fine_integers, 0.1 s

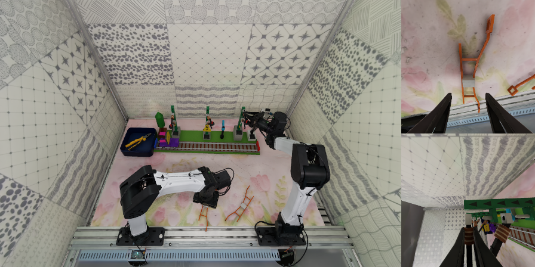R 535 -198 244, 71 70 -2, -2 -1 -100, 15. L 130 19 56, -1 -1 -100, -29 -96 1, 59. Camera -135 44 878, 64 0 -76, 0 -100 0
53507,-19790,24379,-14971,6328,-6108,1540,13023,1937,5643,30933,-4603,-61,5867

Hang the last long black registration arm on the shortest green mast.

53507,-19498,23486,-15106,6152,-6157,0,13023,1937,5643,30931,-4618,-61,5900
